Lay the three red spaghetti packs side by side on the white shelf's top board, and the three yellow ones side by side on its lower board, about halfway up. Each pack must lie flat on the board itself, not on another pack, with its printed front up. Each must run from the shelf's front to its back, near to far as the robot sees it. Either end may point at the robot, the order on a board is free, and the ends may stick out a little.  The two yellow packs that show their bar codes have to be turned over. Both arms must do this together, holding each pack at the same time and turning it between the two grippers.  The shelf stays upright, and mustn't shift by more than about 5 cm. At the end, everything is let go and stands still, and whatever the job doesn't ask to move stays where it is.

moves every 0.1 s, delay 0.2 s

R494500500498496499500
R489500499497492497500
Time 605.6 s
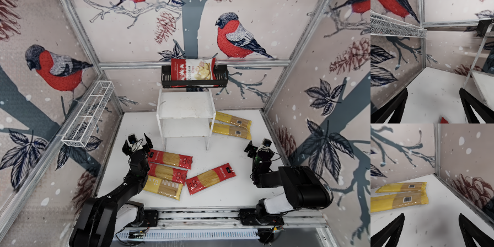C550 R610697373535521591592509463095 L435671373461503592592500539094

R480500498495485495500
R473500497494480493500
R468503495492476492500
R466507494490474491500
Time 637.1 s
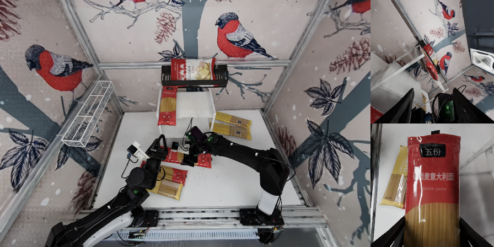C550 R497691350444582507509498600079 L476638350520476595555423469070

R514484490500496502490 L512495489517509523500
R514484491500495502490 L512495489518509523500
R514485492500495501490 L513495489518509523500
R514486492499496501490 L513495488518509523500
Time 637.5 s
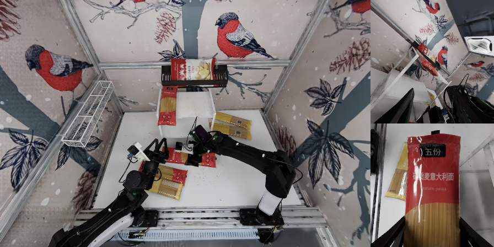C550 R502689348445583505506498600079 L477640348530470591570442458070

R514488492499496501490 L514495488518509523500
R513487492499496501490 L514496488519509523500
R513486492499496501490 L514497488519509523500
R513487492499496501490 L514499488518509523500
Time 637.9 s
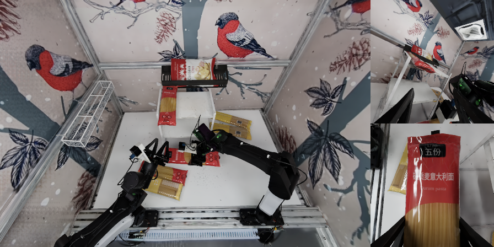C550 R507687347446584503503498600079 L480641346543465583579469447070

R513487492499496502490 L514500488518509523500
R512486493499496502490 L514501487518509522500
R512486493499496502490 L514502488518509523500
R512487492498496501490 L514503488518509523500
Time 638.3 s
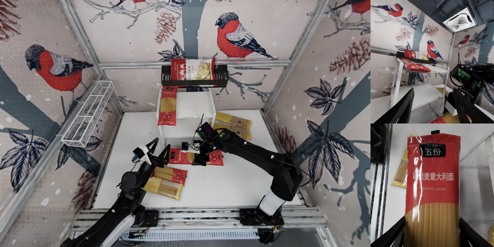C550 R510685347448585502501498600079 L481643345553464577581492441070

R512488492498496501490 L512503488518509523500
R511486492498496501490 L512504488518509522500
R511484493499496502490 L511505488518509522500
R510483494499496502490 L511506488518508522500
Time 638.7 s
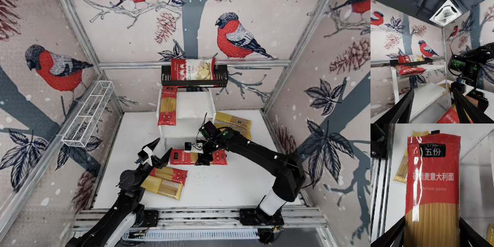C550 R515685346450587499498500600079 L484646343565466568575522438070

R509482494499495503490 L510507489519508522500
R509482494499495503490 L509506489519508522500
R509483494499496503490 L508507491519508522500
R509483493499496502490 L507507491519508521500
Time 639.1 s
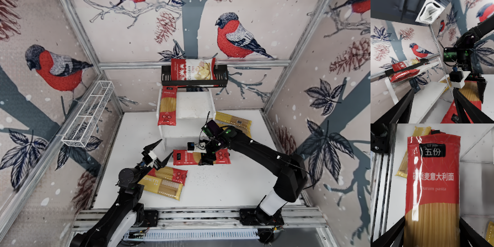C550 R518684346451587497495500600079 L486650342575471560566544439070

R508483493499496502490 L506505492520508521500
R508483493498496502490 L505504493521508520500
R509483493498496502490 L505504494521508520500
R509484493498496502490 L504506494522509519500
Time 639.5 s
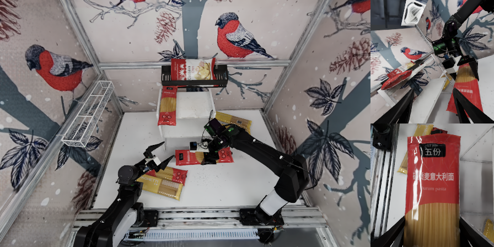C550 R522682346453588496492500600079 L486655341584479550549569446071

R508484493498496502490 L503508495521509519500
R507485493497496502490 L502510497521509518500
R507485493497496502490 L502510497522509518500
R506486493496496502490 L502513498522509517500
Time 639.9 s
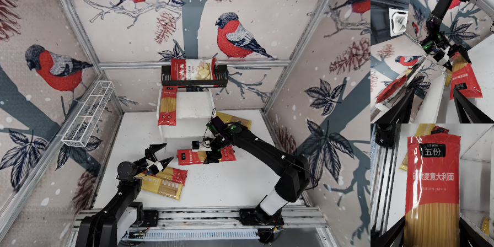C550 R524680346454589495490500599079 L486661341590487541531585458071

R505487493496496502490 L502515498523509517500
R503488494495497502490 L503518500522510515500
R502490494495497502490 L503519501521510514500
R500494494495497501490 L502515501515507510500
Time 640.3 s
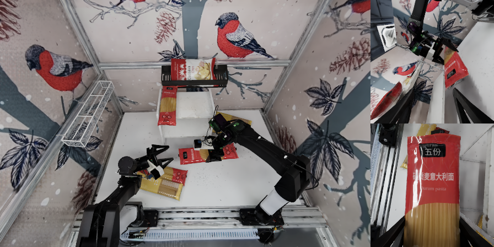C550 R526677347453588495487499599079 L487666341595494531514596477071

R499497494494498501490 L501512500513506508500
R498498494494498501490 L501511500510506506500
R497499495493498501490 L501512502507506505500
R497500496493498501490 L501512503505505504500
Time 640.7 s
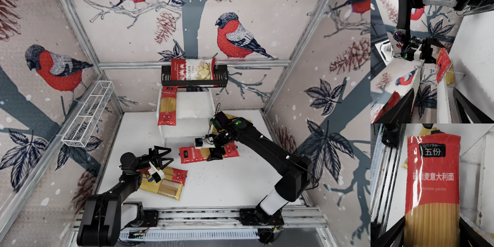C550 R526675347453588495486499599079 L488670342597497526506600492071

R497501496493499501490 L501507502504504503500
R497501496493499501490 L501506501504504503500
R497501495493499501490 L502506501503504503500
R496500496494499501490 L502509502502504503500
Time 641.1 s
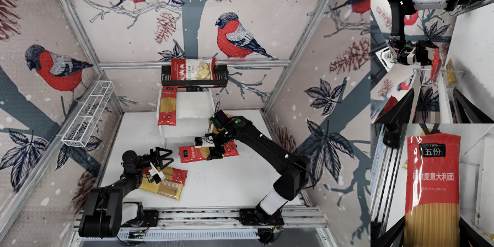C550 R526674347453588494485499599079 L488673342597498523502600501071

R496500495494499501490 L502509502499504502500
R497501495494499501490 L502507501497503501500
R497502494494499501490 L501504500495503500500
R497502494494499501490 L501501500495502500500
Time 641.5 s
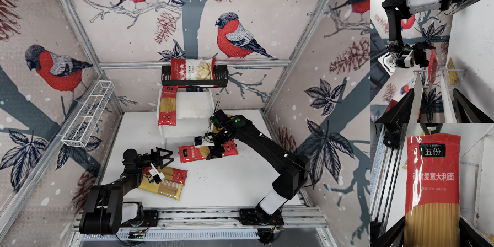C550 R525674348453588494485499599079 L488675343598499521499600508071

R497503494494499501490 L501501500495502500500
R497503494493499501490 L501501500495502500500
R498502495494500501490 L501501500495502500500
R499501496496500500490 L500501500495502500500
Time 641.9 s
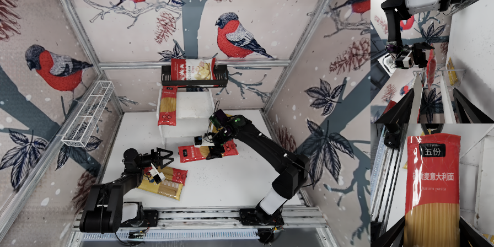C550 R525674348453588491484501599079 L488675343598500521499600507071

R500499497 L500501499496501500500
R500499498
hold
hold
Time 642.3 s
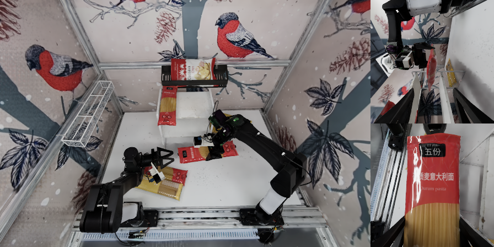C550 R525674347452587489484504599079 L488675343598500519499600503071

hold
hold
hold
hold
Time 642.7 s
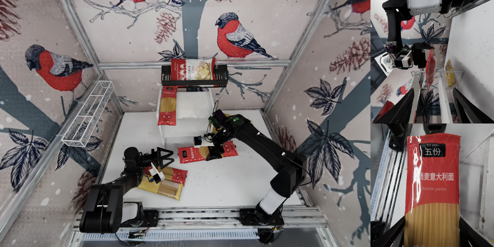C550 R525674347452587488484504599079 L488675343598501519499600503071

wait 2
L510499501
L520498502500500501500
L530498505500499502500
L534498510501496503500
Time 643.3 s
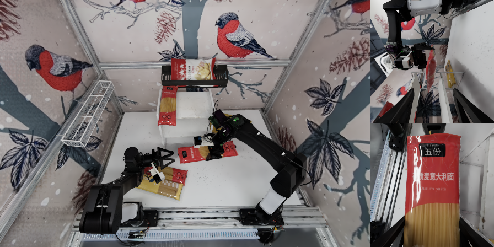C550 R525674347452587488484505599079 L491675341599501516499600502071

L534501514501494503500
L533504516500493504500
L527505518500492503500
L523505518501492503500
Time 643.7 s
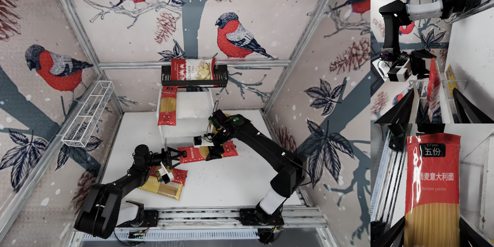C550 R525674347452587488484505599079 L503674341599503513497600502071

L513504515501493502500
L506502512502494501500
L501500510503495501460
L500500508503497501460
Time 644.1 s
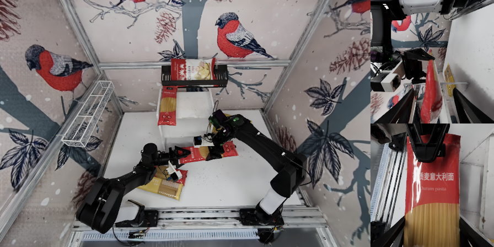C550 R525674347452587488484505599079 L509675343598505517495600500071

L501500506503498501460
L501500505503498500467
L500502504501498500474
L500501504501498500476
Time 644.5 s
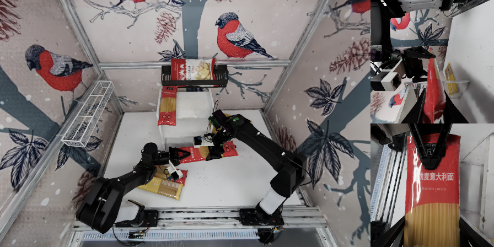C550 R525674347453587488485505599079 L509675344598505518494600502024

L500501503500499500477
L500501503500499500477
L500501503
L500501502
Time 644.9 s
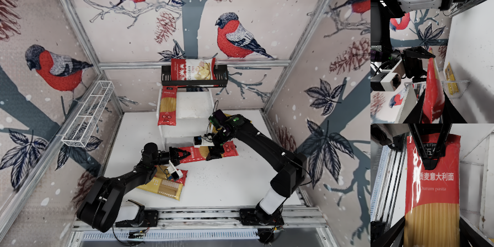C550 R525674347453588489485504599079 L509675344598505518495600502023

L499501502
hold
R500499499500499501516
R500499499500499501516
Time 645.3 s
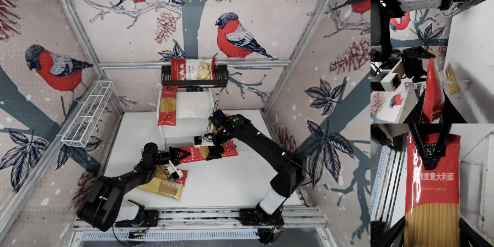C550 R525674347453588489485504599079 L509675345598505518495600503023

R500499499500500501515
R503501499 L500491499504500499490
R504502499 L501478494510504496490
R505503499 L502474493513505495490
